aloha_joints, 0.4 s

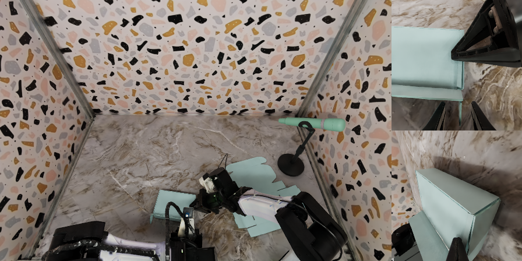R joints 38 95 41 1 -38 53, 224 -5 53, 1 77 -63, -3 -63 -77, 0. L joints -85 100 53 -33 -46 -77, 146 4 54, 74 -7 -67, -7 -100 3, 29. Camera -74 -29 859, 65 2 -76, 2 -100 -1
[-1.481, 1.737, 0.931, -0.569, -0.809, -1.340, 0.32, 0.655, 1.665, 0.724, 0.015, -0.661, 0.922, 0.00]

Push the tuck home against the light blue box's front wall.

[-1.515, 1.713, 0.961, -0.700, -0.812, -1.419, 0.25, 0.657, 1.671, 0.721, -0.017, -0.646, 0.924, 0.00]
